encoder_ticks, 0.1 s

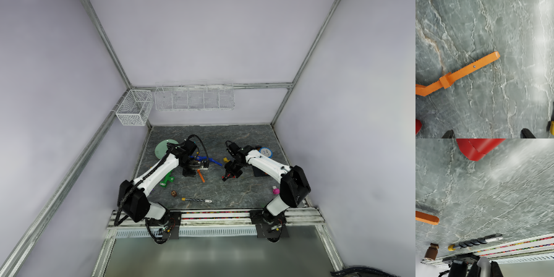R joints 33 93 69 -64 -27 80, 204 -77 110, -20 41 -89, -74 -66 -14, 9. L joints -32 84 71 -67 12 57, 224 126 146, 2 -26 -96, -100 0 -2, 47. Camera -108 38 889, 62 0 -78, -2 -100 -1
2428,3104,2835,1323,1746,2955,9,1689,3002,2859,1284,2181,2700,47

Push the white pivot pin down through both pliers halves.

2420,3165,2937,1337,1698,2939,0,1633,2904,2786,1377,2080,2583,48
